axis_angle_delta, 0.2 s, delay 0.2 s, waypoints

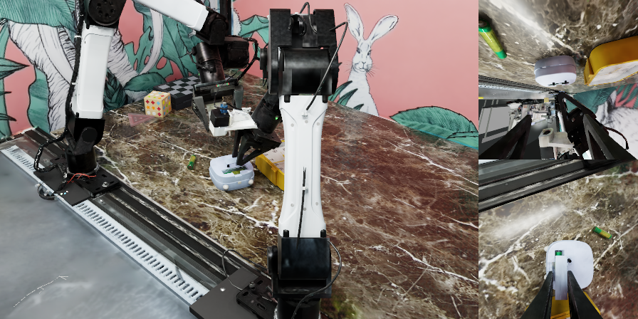R 217 18 74, -37 34 -86, 44 88 16, 19. L 250 102 116, -34 -63 -69, 84 -54 8, 70. Camera -406 -567 579, 62 59 -51, 69 -73 0

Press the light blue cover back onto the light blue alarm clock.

right position: -0.2 0.4 -0.1; rotation: -0.48 0.26 0.84 1.1; gripper: 1.7
left position: 0.4 0.4 2.7; rotation: -0.40 0.19 0.90 10.2; gripper: 7.0
